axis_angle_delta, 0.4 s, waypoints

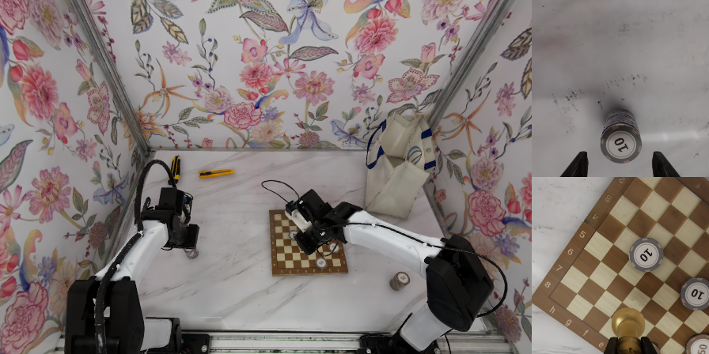R 274 -61 102, 27 20 -94, 63 -78 1, 19. L 278 299 92, 30 -2 -95, -6 -100 0, 49. Camera -123 54 888, 64 1 -77, 1 -100 0

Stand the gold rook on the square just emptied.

right position: -3.3 -0.6 -0.7; rotation: -0.23 0.34 0.91 2.6; gripper: 0.5
left position: -0.4 0.0 1.3; rotation: -0.03 0.91 -0.41 0.1; gripper: 4.9
